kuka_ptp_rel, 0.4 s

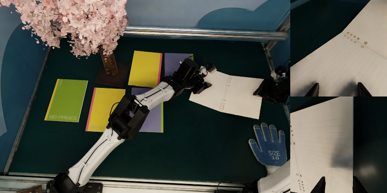R joints -20 113 86 -51 -10 6, 406 -420 69, 27 10 -96, -39 -90 -20, 39. L joints -40 165 136 0 23 12, 503 -217 14, 36 -82 -44, -92 -40 0, 53. Camera 5 54 781, 46 2 -89, 5 -100 1

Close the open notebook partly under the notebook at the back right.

R: PTP_REL {A1 9.14, A2 -6.28, A3 -3.17, A4 2.00, A5 14.45, A6 7.18}
R: GRIP(34.2)
L: GRIP(53.5)
